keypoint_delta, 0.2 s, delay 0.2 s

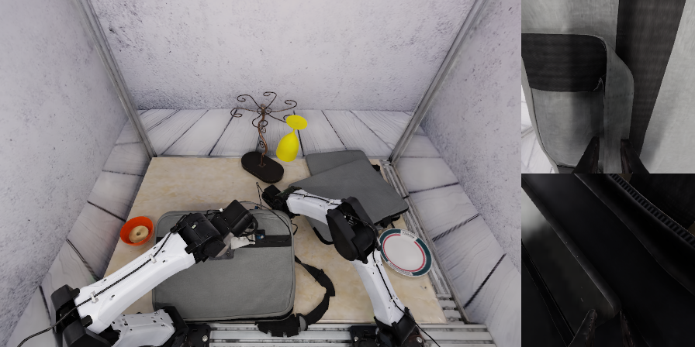R -1 849 404, -55 71 -44, 58 71 40, 20. L -102 671 352, -4 85 53, 7 53 -84, 17. Camera 876, 1 75 66, 100 -1 0

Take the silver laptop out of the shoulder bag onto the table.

R493484498512513507488484491 L501497501504491515506506491
